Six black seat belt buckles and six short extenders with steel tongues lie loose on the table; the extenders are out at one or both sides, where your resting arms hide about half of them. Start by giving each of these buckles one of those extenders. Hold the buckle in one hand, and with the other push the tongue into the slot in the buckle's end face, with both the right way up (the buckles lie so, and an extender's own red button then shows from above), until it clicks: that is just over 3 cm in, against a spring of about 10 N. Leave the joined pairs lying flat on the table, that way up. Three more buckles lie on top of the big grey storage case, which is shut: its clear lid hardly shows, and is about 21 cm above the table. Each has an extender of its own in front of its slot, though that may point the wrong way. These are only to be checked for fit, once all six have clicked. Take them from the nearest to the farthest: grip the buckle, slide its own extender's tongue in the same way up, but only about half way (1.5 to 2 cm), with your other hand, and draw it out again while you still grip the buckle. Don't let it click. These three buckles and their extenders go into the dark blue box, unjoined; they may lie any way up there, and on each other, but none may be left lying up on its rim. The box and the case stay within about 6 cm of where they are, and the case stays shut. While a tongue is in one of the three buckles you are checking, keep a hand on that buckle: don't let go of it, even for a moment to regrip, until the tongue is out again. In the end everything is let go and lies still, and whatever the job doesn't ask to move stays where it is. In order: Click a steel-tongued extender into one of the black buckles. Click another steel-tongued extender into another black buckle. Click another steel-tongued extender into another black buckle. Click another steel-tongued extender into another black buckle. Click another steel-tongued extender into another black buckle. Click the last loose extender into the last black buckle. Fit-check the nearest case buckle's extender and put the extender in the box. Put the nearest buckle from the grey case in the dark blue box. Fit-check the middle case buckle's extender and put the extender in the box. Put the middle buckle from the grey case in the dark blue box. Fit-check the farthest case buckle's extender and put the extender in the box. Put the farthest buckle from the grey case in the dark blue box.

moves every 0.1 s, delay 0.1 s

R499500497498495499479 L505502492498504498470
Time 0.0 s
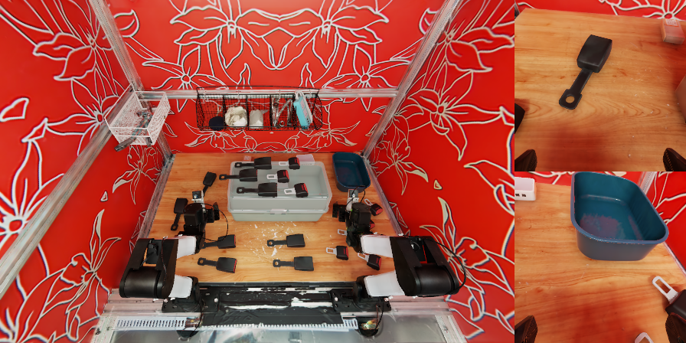C549 R602699376526542587596480481097 L441701374495546589600497507098

R498501494495491498479 L510503483495508496470
R496502488490482497487 L520506465491515493483
R491502483487473496500 L529507452488522490500
R487506479483467495500 L540510445486528489500
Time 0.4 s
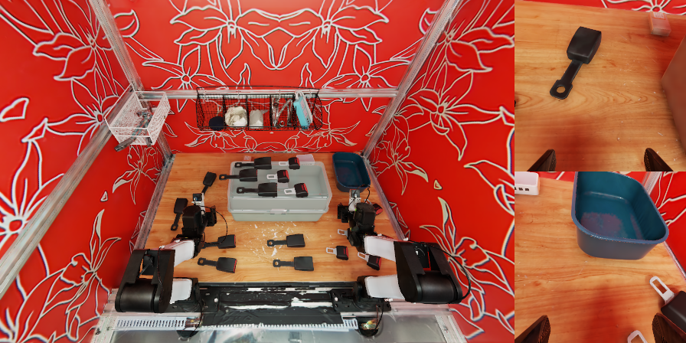C549 R605697373519546587597477491076 L445700367507549587600491497069

R481509477480463494500 L550514443485533489500
R477510477479460495500 L561513447488537490500
R477509476479459495500 L568510451491539490500
R476509472479459496500 L576502460498541490500
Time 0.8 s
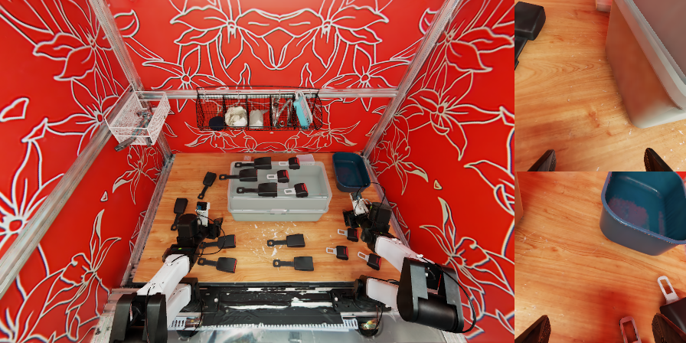C549 R604698368497560580593472525076 L460701353538553575593480468069

R475509468479458496500 L578493468503540490500
R474510464479458497500 L579487476509539491500
R475513460478459498500 L579481483514538491500
R475512454478460498500 L578479489517536493500
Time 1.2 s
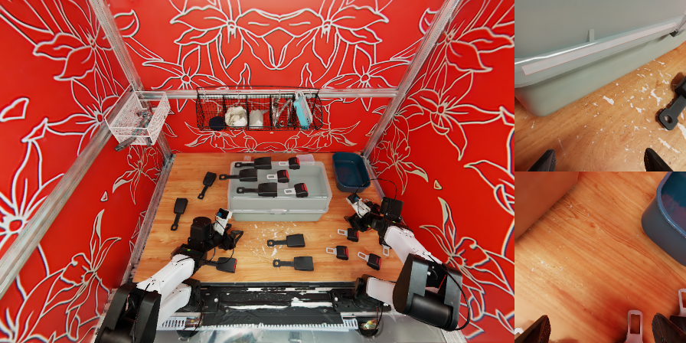C549 R601699362477575562575473560076 L484703342569551551570471434069

R475510449478460499500 L578475494521535493500
R474509441479461499500 L580473500524535495500
R474508434478461500500 L581476502525535496500
R473508426479463500500 L578484501523533499500
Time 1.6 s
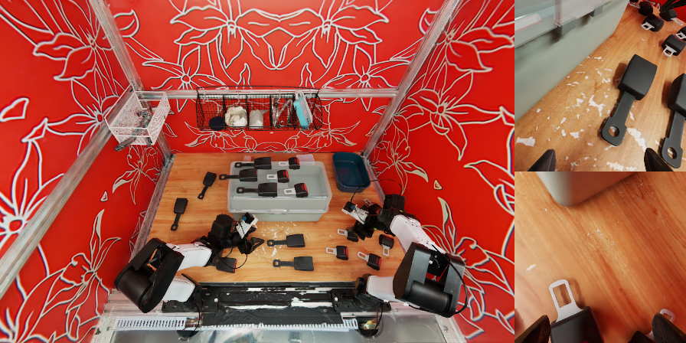C549 R597702350464586537547482586076 L508703338585546528540479411069

R475506424479466500500 L573491498521532501500
R480504434482473500500 L555495497517525501500
R484502445486479500500 L538498496513520501500
R487501460489487501500 L518500495507512501500
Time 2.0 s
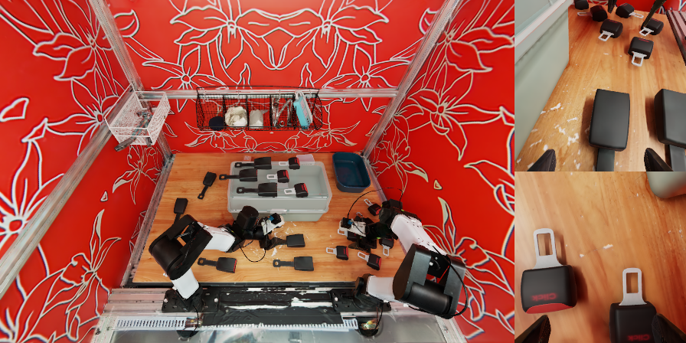C549 R593704335460591515522493597076 L528702339589543511515495401069

R489500471491492502500 L509501495504508501500
R491499478492495503500 L505499496502505500500
R491499481493497503500 L505498497502504500500
R491499483493498504500 L505498498501504499500
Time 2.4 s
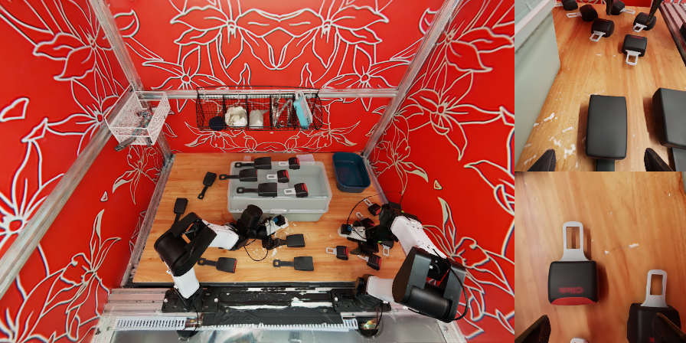C549 R592704332461591511516495599076 L529702338589544509511498401069

R491499484493498504500 L505498498501503499500
R492499485494498503500 L504497499
R493499488495499503500 L503498499
R495499492497500502500 L502499499
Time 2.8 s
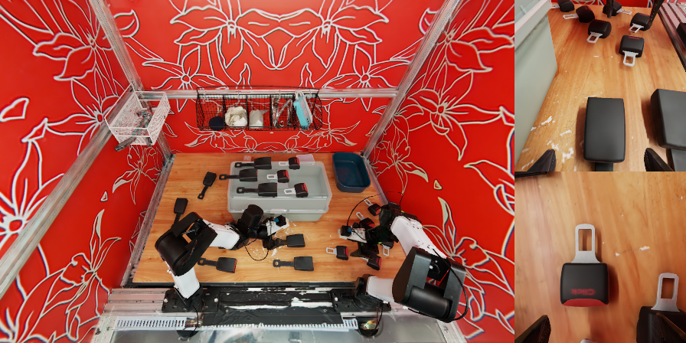C549 R591704329459591506515500599076 L530702338590544507509499400069

R497499496
hold
hold
hold
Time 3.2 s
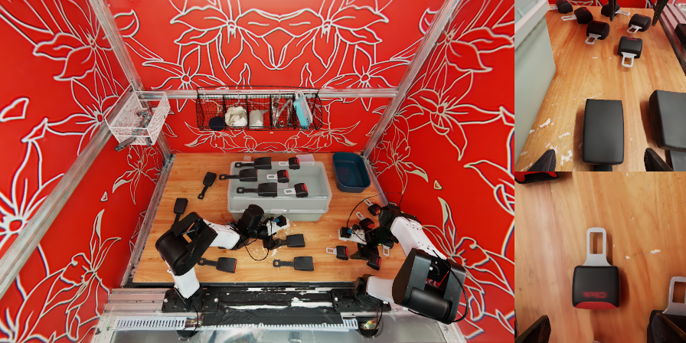C549 R590704327458591504515502599076 L530702338590544507508499400069

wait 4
R500500502
hold
hold
R498509499 L504508500500501500500
R496518496500502500500 L508516500
R494523496 L512522499
R495523501 L514521500501502499500
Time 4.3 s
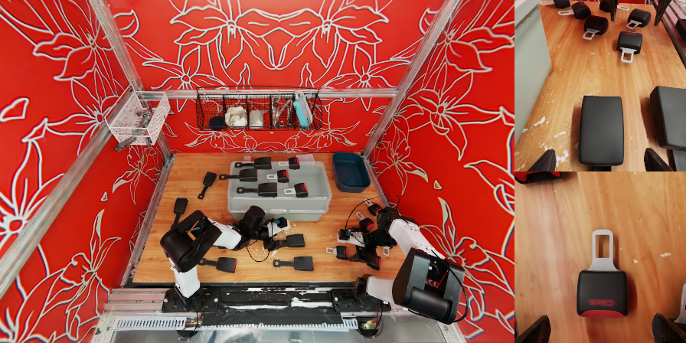C549 R588709324457590502515505599076 L532708336589546504507497400069

R496522508503501499500 L516516503503501498500
R496523509503502499500 L516515506503500497500
R497520509503502499500 L514510506503499497500
R499516509503502499500 L511507507503499498500
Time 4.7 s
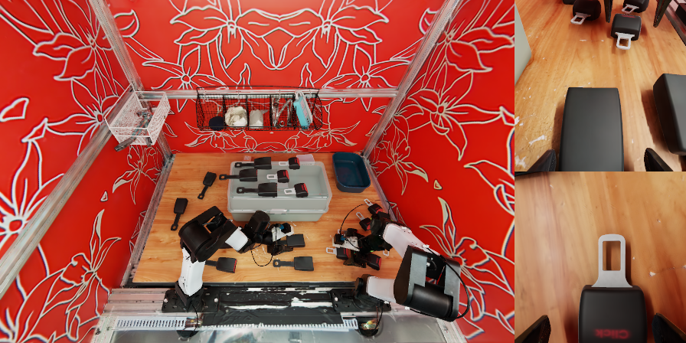C549 R586715324457590503515504599076 L535715335589546502503497400069

R501509509503502499494 L508500507503498498493
R502505507502501499494 L505497507502498498493
R501502505 L502497506501498499500
R501502503 L501498505
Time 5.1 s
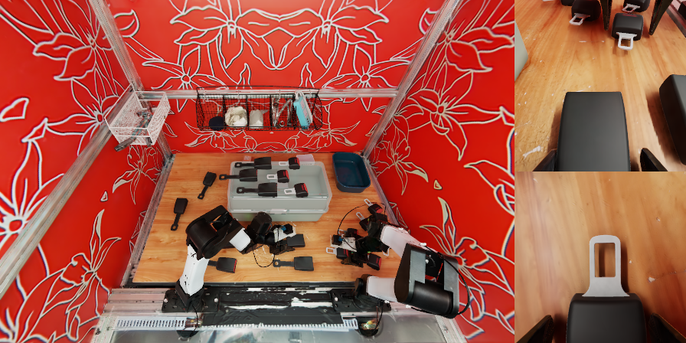C549 R586717326458591506516501599071 L538716336590544502503499400063

R501502502 L500500504
R501502502 L500500504
R501501501499501500460 L500500504500498500460
R501501501499501500460 L500500503500498500460
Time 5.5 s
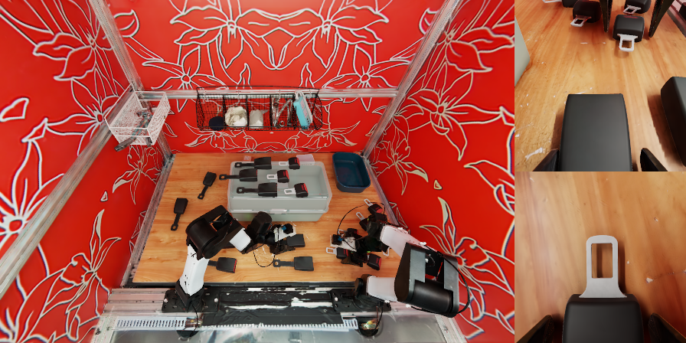C549 R586718326458591506516501599062 L538716336590544503503499400056

R501500501500500500460 L500500502500499500460
R501500501500500500460 L500500502500499500460
R501500501500500500460 L500500501500499500460
R501500501500500500460
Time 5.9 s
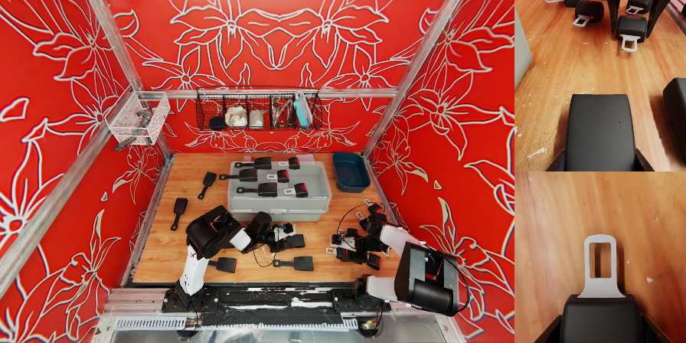C549 R586718326458590506517501599053 L538716337590544503504499400049

hold
hold
R503487506504500499490 L502486502502500498490
R505475513507500497490 L504472503504500496490
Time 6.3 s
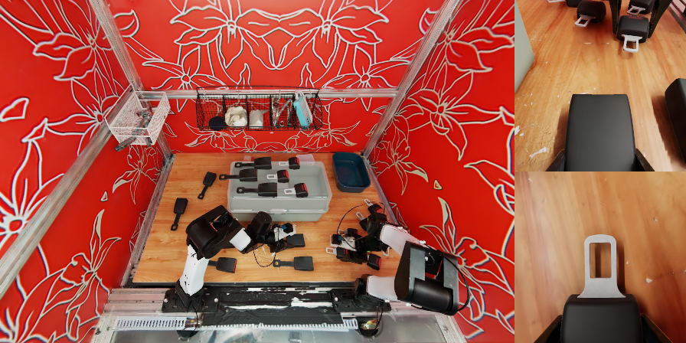C549 R586718326458590506517502599053 L538716337590544504505499400049

R501463511506499498490 L505458505505500496490
R496457505503498500490 L507444505505501494490
R477466493497492505490 L504443495505502494490
R458476485494487508490 L498452484503503496490
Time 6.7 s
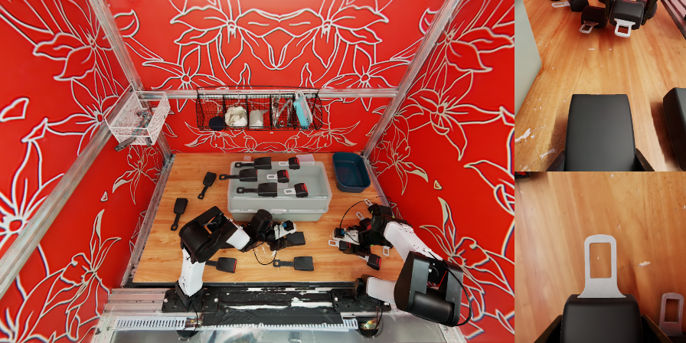C549 R586707331459591511514494599053 L538707338590543506507501400049

R449485484494486510490 L493467470501504498490
R450489489495490509490 L489479460499505500490
R464492495497496507490 L490493464497504501490
R475494498498500505490 L492499473497503502490
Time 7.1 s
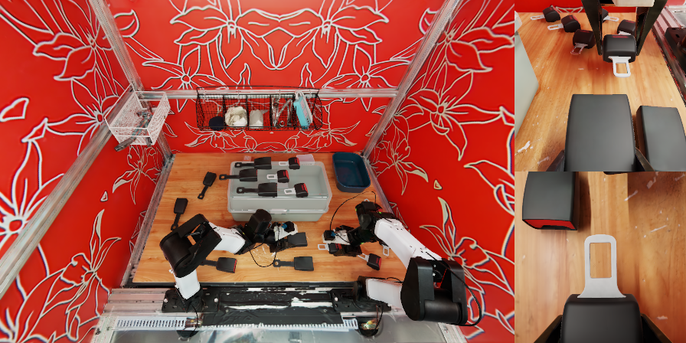C549 R571705326453588497497502600053 L536701329590544503503500400049

R487495502500503503490 L496497486
R492496502501503503490 L498492493
R495496502501502502490 L500487496501501497490
R496496501502501502490 L501486496502502496490
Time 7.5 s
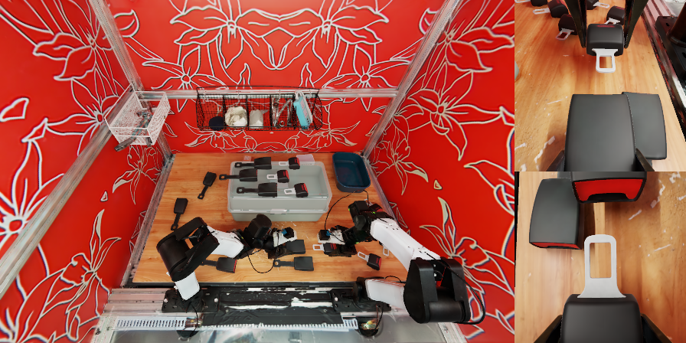C549 R569705326452588497499503600053 L535704326588547502503497400049

R496496500 L501485496502502495490
R496496500 L501485496502502495490
R496497500 L501486496502502496490
R497498500 L502488497502502496490
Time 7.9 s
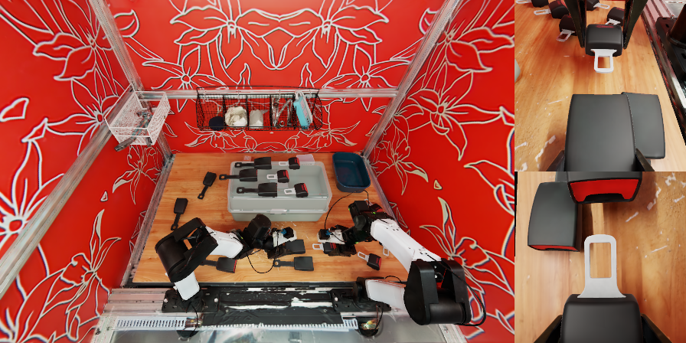C549 R568704327451587498499502600053 L534702326589546502504498400049

L502493497501502497490
L501497498
L501499498
hold
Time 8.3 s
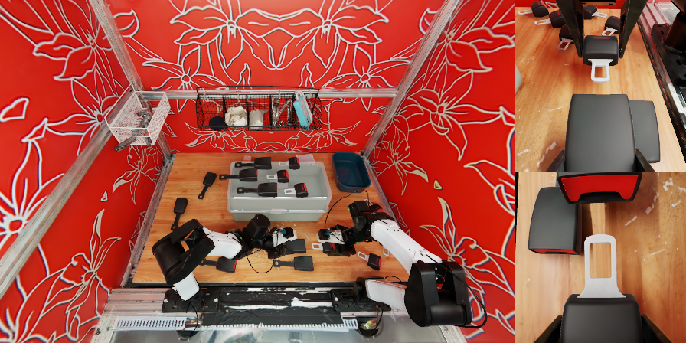C549 R568704327450587498499501600053 L535700325590544502502499400049

hold
hold
hold
hold
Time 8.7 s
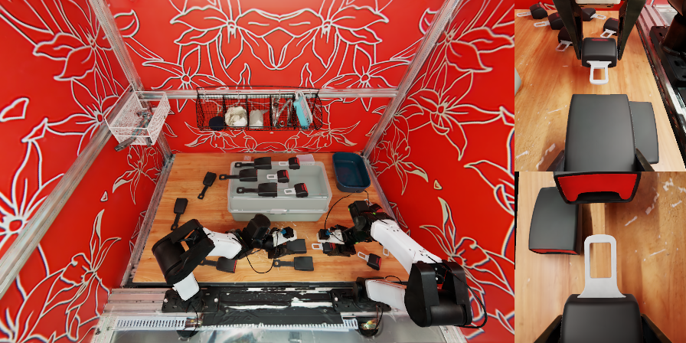C549 R568704327450587499499501600053 L535700325590544501502499400049

hold
R498500500
R496500500
R494500500
R494500500
R494500501
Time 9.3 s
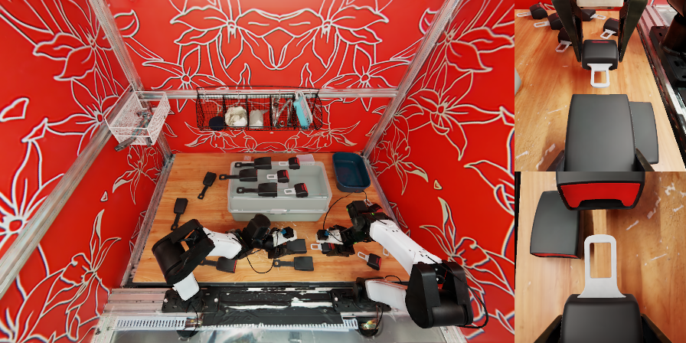C549 R566704326450587498498501600053 L535700325590544501502499400049

R494500501
R493500501
R494500501
R495500502
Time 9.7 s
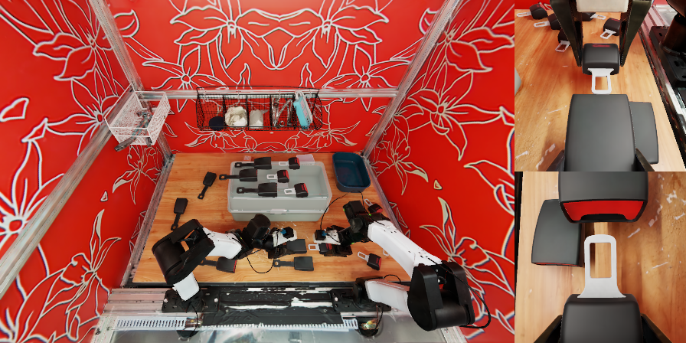C549 R564704326450587498498501600053 L535700325590544501502499400049

R496500503
R496501502
R496501502
R497501502
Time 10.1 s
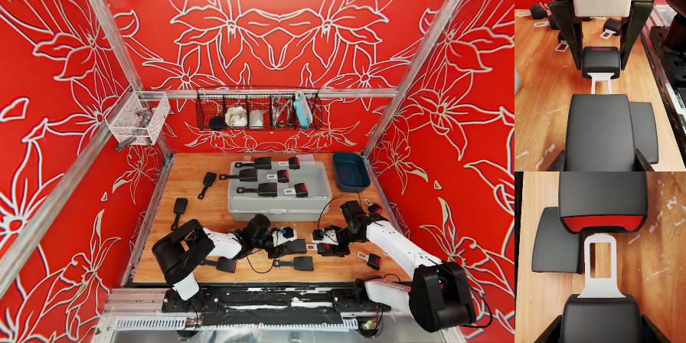C549 R562704326450586498498502600053 L535700325590544501502499400049

R497500503
R498500503
R498500503
R498500503
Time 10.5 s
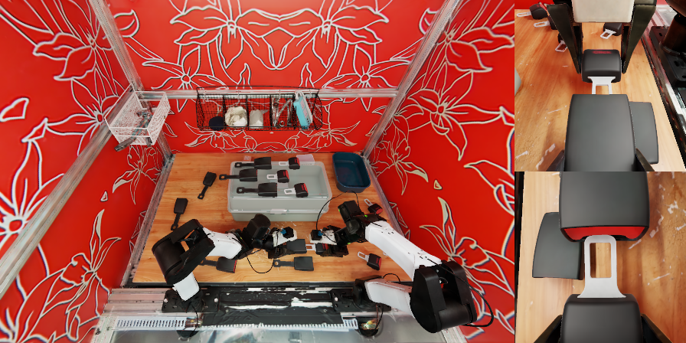C549 R560704326450586497499502600053 L535700325590544501502499400049

R498500503
R499500503
R500500503
R501501503
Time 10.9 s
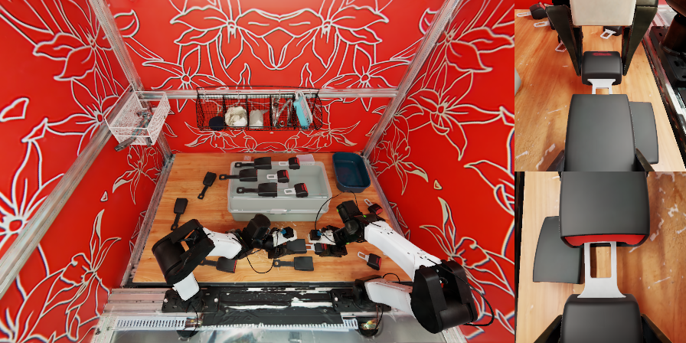C549 R560704326449586497499502600053 L535700325590544501502499400049

R502501503
R502501503
R502501503
R502501503
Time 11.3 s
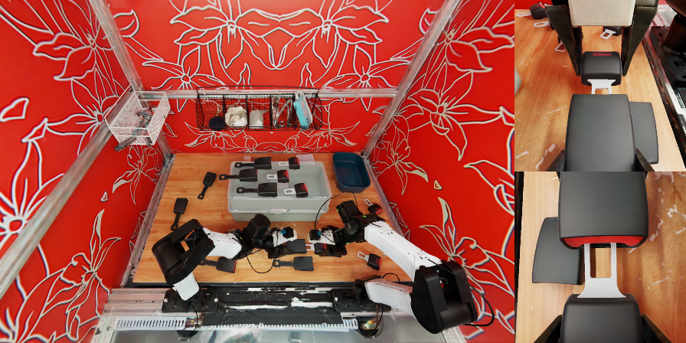C549 R559704326449586498499502600053 L535700325590544501502499400049

R502501502
R502501502
R502501501
hold
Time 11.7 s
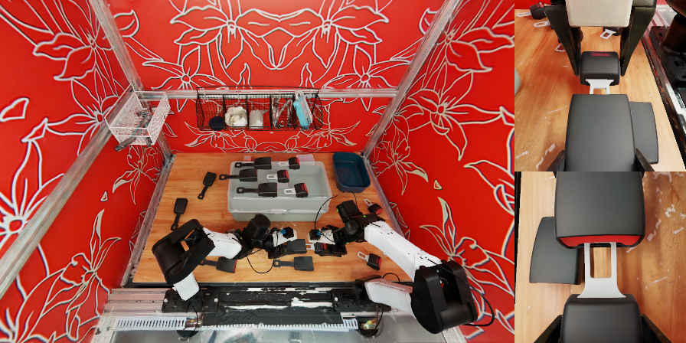C549 R560704326450587498499501600053 L535700325590544501502499400049

hold
hold
hold
R496499500
R492499500
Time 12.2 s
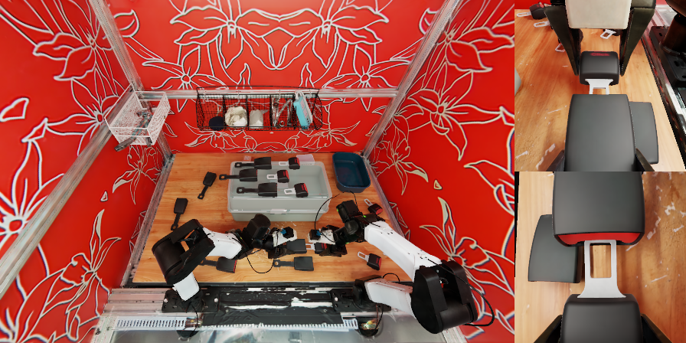C549 R560704327450587499500501600053 L535700325590544501502499400049

R487499499
R483499500
R481498501
R480498501
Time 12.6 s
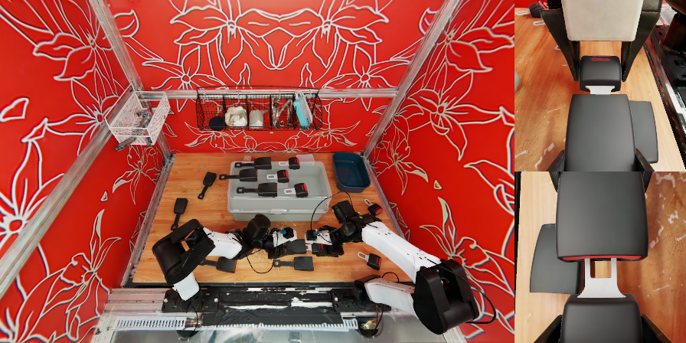C549 R557704326453588498499502600053 L535701325589545501502498400049

R477497501500500503490 L501497502
R475495502500500505490 L502495503
R479495502500500506490 L502494503502500498490
R481494503501499507490 L503493503502500497490
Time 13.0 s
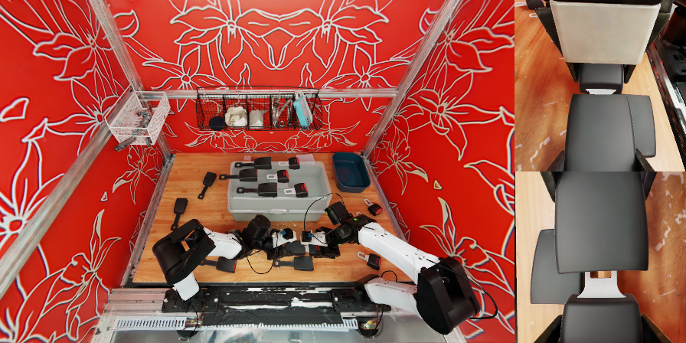C549 R554705325456590498501503600053 L534702324589546500502497400049

R484493504501498508490 L503492503503500497490
R485493503501498507490 L503493503502500497490
R486493503501497507490 L503493503502500497490
R486494503501497507490 L503493502502500497490
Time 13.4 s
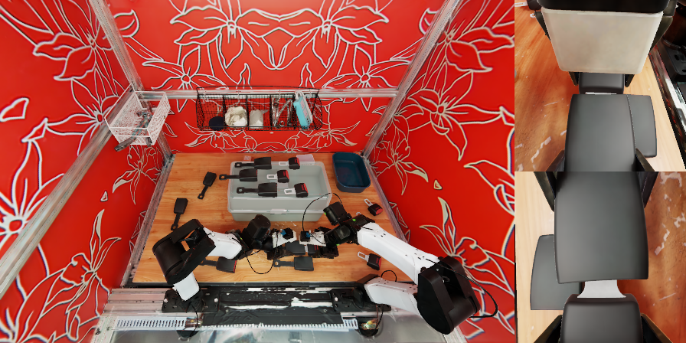C549 R553705325456590499502502600053 L534702325589546501502497400049

R487494503501497507490 L503493502502500497490
R489494502500497506490 L503494501
R497495501500498505490 L502495500
R503495500500498505490 L503494500
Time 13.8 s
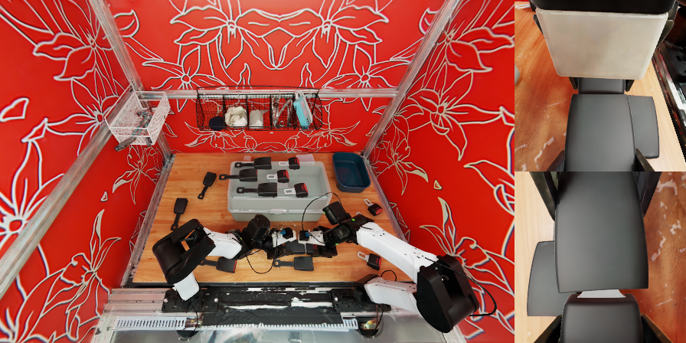C549 R552705326454589499501502600053 L534702325589546502503498400049

R507495500500498504490 L503494500
R511496499500498503490 L502496499
R510497498 L501498498
R509499497 L501500498
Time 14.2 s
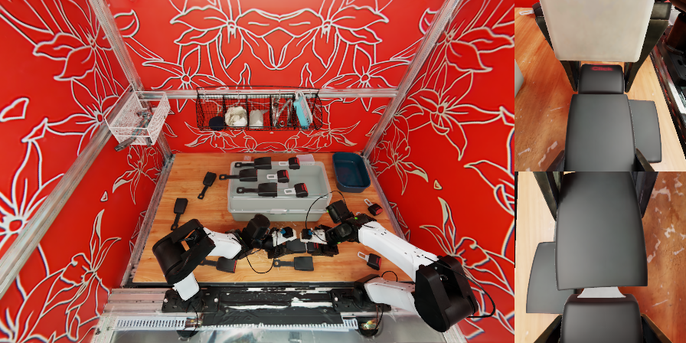C549 R553704327448586499500502600053 L535700326590543503503500400049

R508501496 L500501497
R508501496499500497490 L499502497
R508501496499501497490 L499502497
R508501496499501497490 L499502497
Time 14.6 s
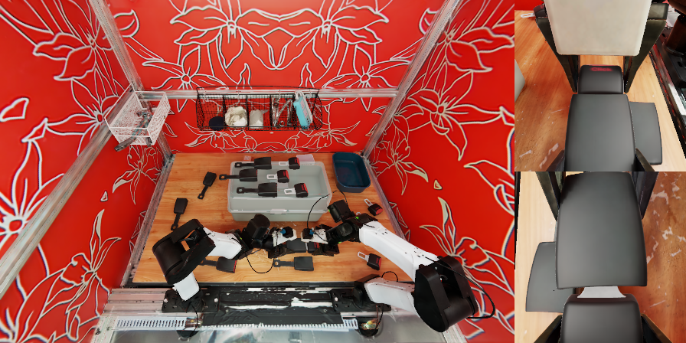C549 R553703327448585499499501600053 L535700326590543503503500400049

R507501496499501497490 L499502498
R506501497499501497490 L499502498
R505502498 L498503499
R505502499 L498503500
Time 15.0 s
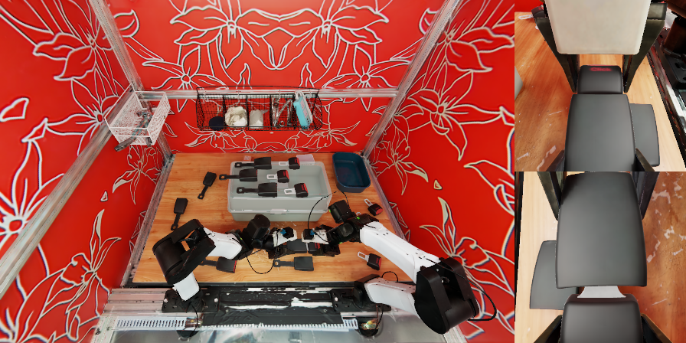C549 R553703326448585498499502600053 L535700325590543502502500400049

R504502500 L498503501
R504502500 L498503501
R504502500 L498503501
R504502500 L498503501
R502502501 L498502501
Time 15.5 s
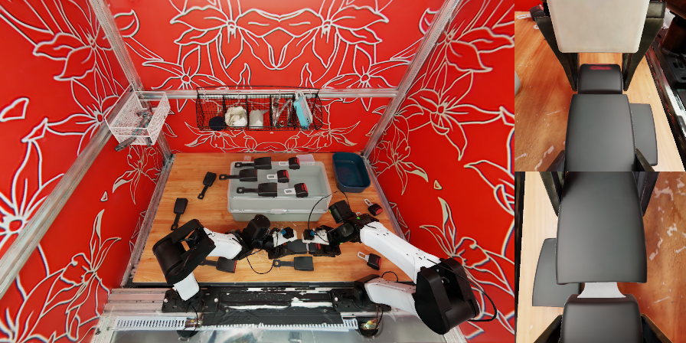C549 R554703326449586498499502600053 L535700325590543501502499400049

R502501501 L498502501
R502501501 L498502501
R502501501 L498502501
R502501501 L499502501
R502501501 L499502501
R502501501 L499502500
R501501501 L499502500
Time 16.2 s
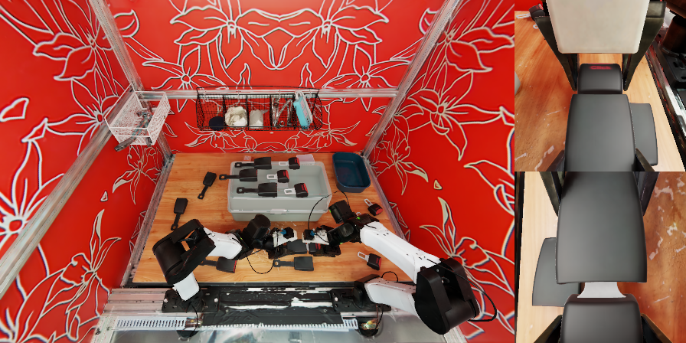C549 R554703326449586498499502600053 L535700325590543501501499400049

L499502500
L499502501
L499502500
R501501501501500499522 L499502500
R500501501501500500522 L499502500
R500500500501500500520 L499502500
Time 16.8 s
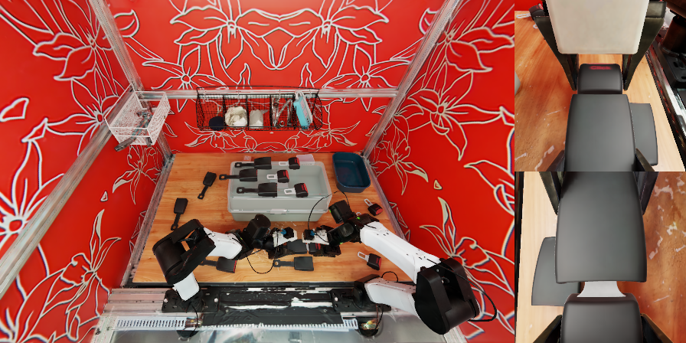C549 R555704326451587499500501600073 L535701325590544501502499400049

R497499499
R496498499 L501497500
R497499498 L501497501
R501492498 L501497500
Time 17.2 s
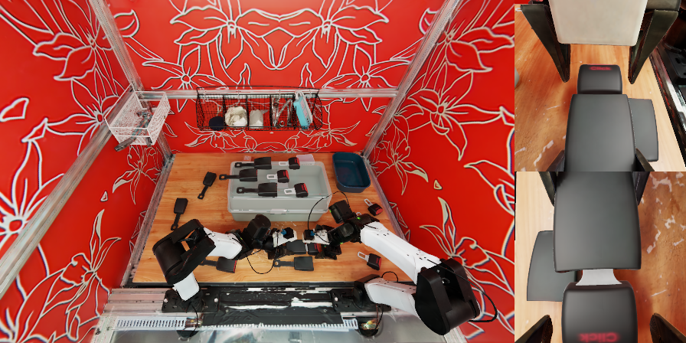C549 R555704327452588499500500600073 L535701325589545501503498400049

R505485498 L501497500
R514476500499501503500 L503497506
R522470501500502504500 L504498513501500499490
R530478504501507506500 L508501525500499500490
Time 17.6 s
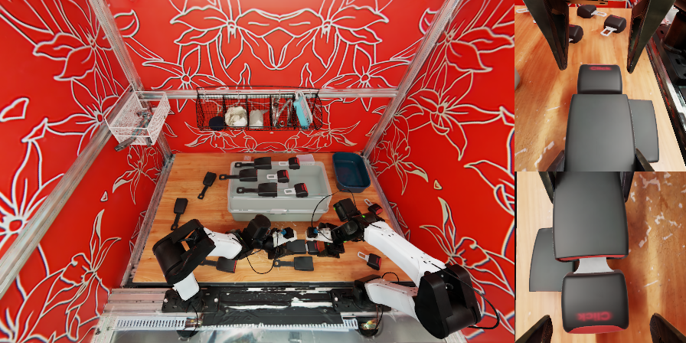C549 R560698329450587504505499600073 L535701326589545502503499400049

R534489503501510508500 L512504536500499501490
R535500504502513509500 L510513531
R534505506503514511500 L506522519498500503490
R535508507504515512500 L501525504497502503490
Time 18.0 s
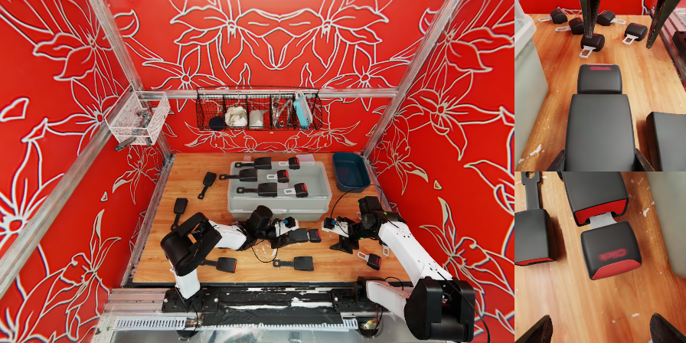C549 R574696333447583517525496597073 L538701337590544507507501400049

R536507511506516513500 L501522499497503502490
R539508516508518514500 L503512498499503500490
R542509519509520514500 L503506498
R547509523511523515500 L503504498
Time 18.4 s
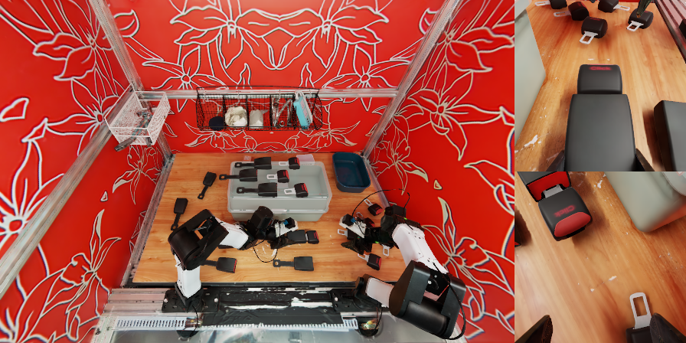C549 R590699338446576535550496587073 L538705337589545506507500400049

R552509527513525515500 L502506498
R556509529514527516500 L502507497
R558508531515529515500 L501508497498503501490
R555506531514529515500 L501515498
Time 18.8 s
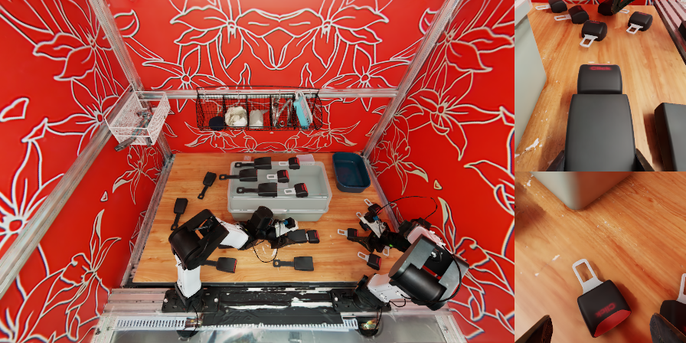C549 R607702344450567556572497569073 L538705337589545505506500400049

R553503531513528514500 L501519499
R540501524511521512500 L501523500
R528500518509516510500 L501523501
R514499511506509507500 L501516502
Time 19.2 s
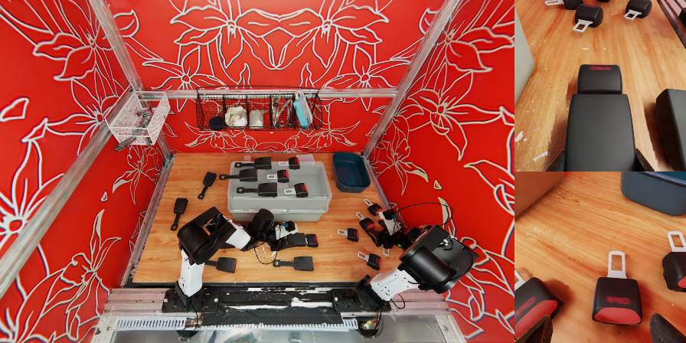C549 R625704352463555575590499545073 L538713336588547503504498400049

R504499507504504506500 L500510501
R500501503502502505500 L498506500501499499518
R497502501502501505500 L497504500500499500518
R497502500501500505500 L496506499499499501517
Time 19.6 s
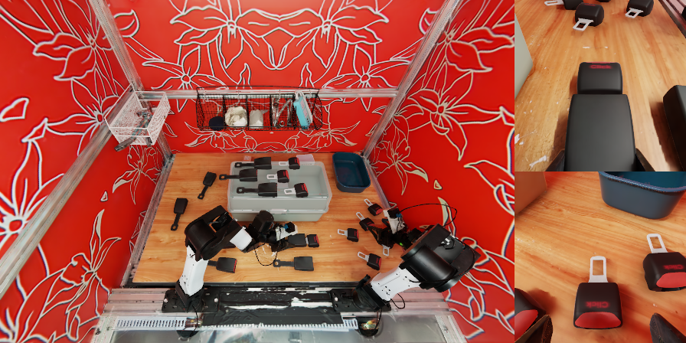C549 R627704354466552578591499541073 L540712337591542504503502400064

R496503499501500505500 L493513497497499505500
R496503499501500504500 L491517496495498506500
R497502499 L491517496495498507500
L491517496495498507500
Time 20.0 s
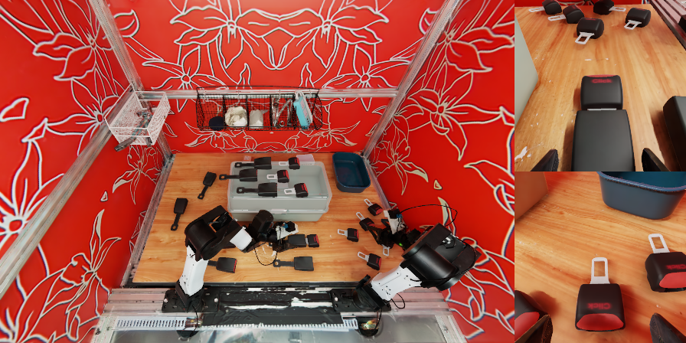C549 R626704354464550579591502541073 L540712337591540504503502400065

L492515497496498506500
L495511499497498504500
L494493501500498501500
L493476503503499498500
